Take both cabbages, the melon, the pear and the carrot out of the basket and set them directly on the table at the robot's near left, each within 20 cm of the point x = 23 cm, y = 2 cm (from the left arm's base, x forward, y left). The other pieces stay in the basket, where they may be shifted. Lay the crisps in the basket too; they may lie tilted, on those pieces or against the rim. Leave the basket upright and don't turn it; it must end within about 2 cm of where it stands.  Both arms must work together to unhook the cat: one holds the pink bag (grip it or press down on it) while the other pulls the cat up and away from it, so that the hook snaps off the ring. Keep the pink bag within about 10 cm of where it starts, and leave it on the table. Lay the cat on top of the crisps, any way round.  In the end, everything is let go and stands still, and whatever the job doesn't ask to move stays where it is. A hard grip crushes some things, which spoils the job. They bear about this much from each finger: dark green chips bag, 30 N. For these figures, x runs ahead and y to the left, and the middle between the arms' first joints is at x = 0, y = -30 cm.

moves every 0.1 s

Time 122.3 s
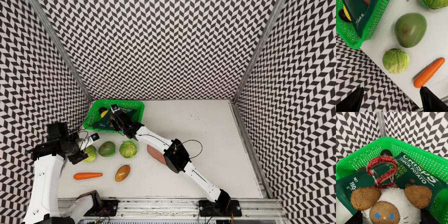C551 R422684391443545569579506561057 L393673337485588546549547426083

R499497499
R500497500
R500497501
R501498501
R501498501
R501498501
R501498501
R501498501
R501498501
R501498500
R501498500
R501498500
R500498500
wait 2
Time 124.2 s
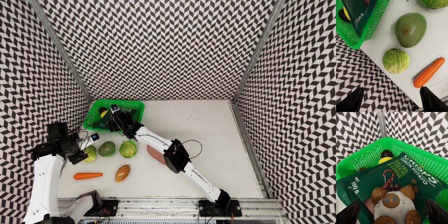C551 R422684391443545569579506561092 L393673337485588546549547426083

hold
hold
hold
hold
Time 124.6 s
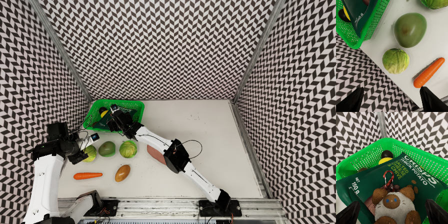C551 R422683391443544569579506561092 L393673337485588546549547426083

hold
R501502500
R501503500
R501503500
R501503500
R501503500
R501503500
R501503500
R501503500
R501502500
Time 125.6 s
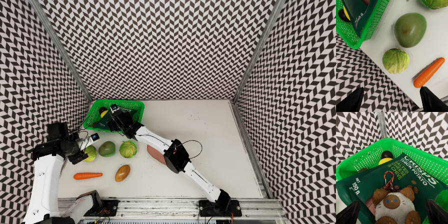C551 R422683391443544569579506561092 L393673337485588546549547426083

hold
hold
hold
hold
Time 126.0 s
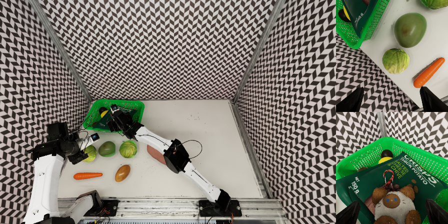C551 R422684391443545569579506561092 L393673337485588546549547426083

hold
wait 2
R508487490
R517476480
R526455471
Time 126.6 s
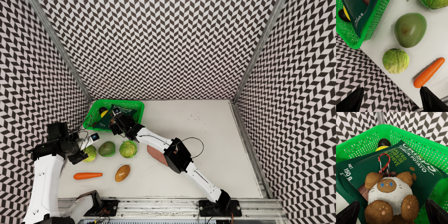C551 R427691388447553566579503561092 L393673337485588546549547426083

R526421467504501507500
R512416477507500511500
R516429492507503511500
R523455505505505508500
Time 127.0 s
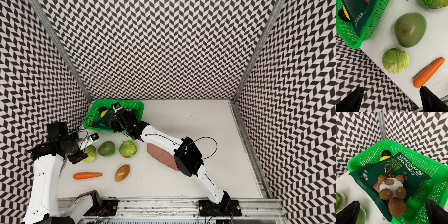C551 R433670381444546569579504561092 L393673337485588546549547426083

R535480513501508503500
R529487513500507502500
R531480521501508504500
R533474524502509505500
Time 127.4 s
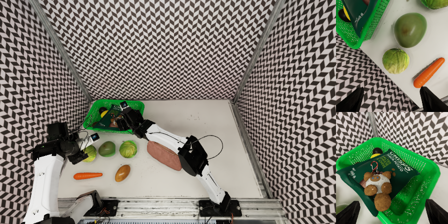C551 R442672385450549571583503556092 L393673337485588546549547426083

R537473526502509505500
R530473520503508505500
R531475521503508505500
R532477521502508505500
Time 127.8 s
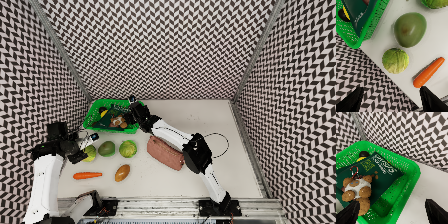C551 R452670393456548575587503549092 L393673337485588546549547426083

R534477523503509505500
R528476520503508505500
R527476518503507505500
R522476515503506505500
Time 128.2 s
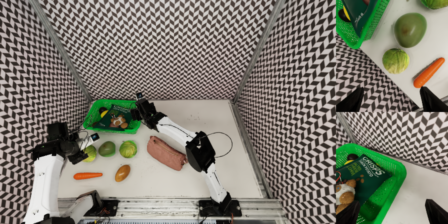C551 R461670400461548578590503543092 L393673337485588546549547426083

R519476512503505505500
R518476511503505505500
R516477509503504505500
R514477507503504505500
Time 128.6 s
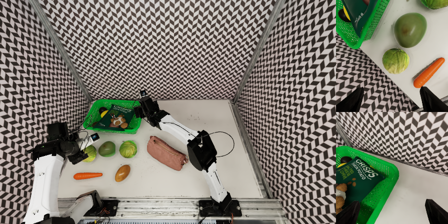C551 R465669403464548580592503540092 L393673337485588546549547426083

R512477506503503505500
R511478505503503505500
R511478505503503505500
R511478505503503505500
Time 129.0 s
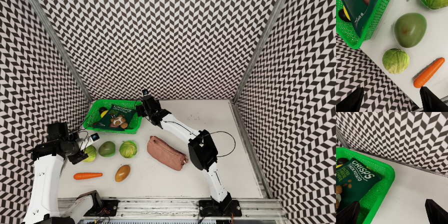C551 R468669405466548581592503538092 L393673337485588546549547426083

R508478504503503505500
R506478502503502505500
R504478501503502505500
R504478500503502505500
R504478500503502505500
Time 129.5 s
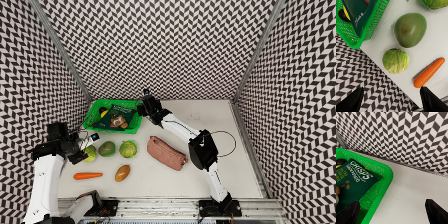C551 R469669406466548581593503537092 L393673337485588546549547426083

R504478500503501505500
R503480501503501504500
R502485501502501503500
R501494501
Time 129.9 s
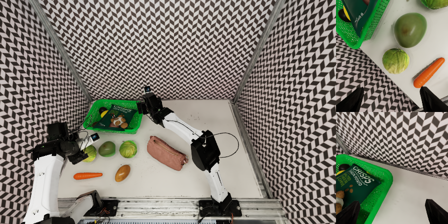C551 R470663406465545582593506536092 L393673337485588546549547426083

R499500501
hold
hold
hold
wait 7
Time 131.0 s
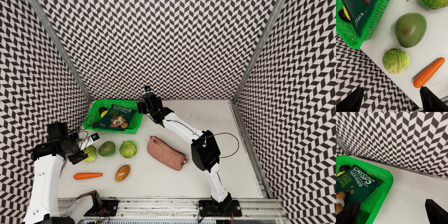C551 R470663406465544583593506536092 L393673337485588546549547426083

R499502501
R499503501
R499503500
R500505500
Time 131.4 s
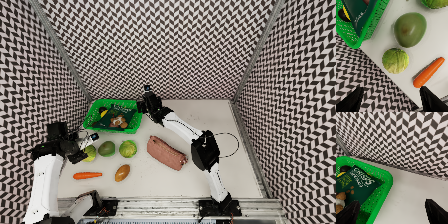C551 R470662406465544583593506536092 L393673337485588546549547426083

R500505500
R500505500
R500505500
R500505500
R500505500
R500505500
R500505500
R500505500
R500505500
R500505500
R500504500
R500504500
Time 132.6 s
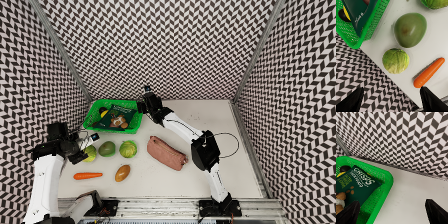C551 R470662406465544583593506536092 L393673337485588546549547426083

done
